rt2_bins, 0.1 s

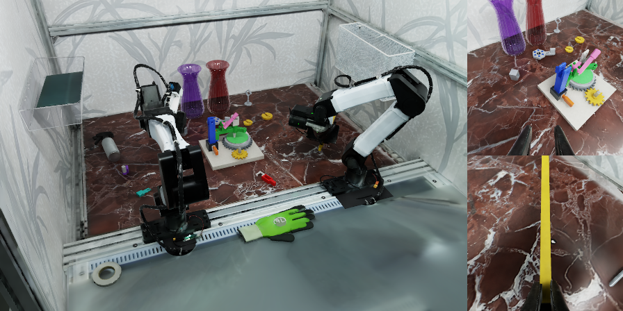R 186 -288 81, 51 -48 -71, -67 -74 1, 10. L 251 220 217, 70 -53 -48, -61 -80 1, 23. Camera -805 397 861, 76 -26 -60, -32 -95 0

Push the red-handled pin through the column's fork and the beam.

0 128 128 128 127 128 128 255 128 127 127 129 129 126 188
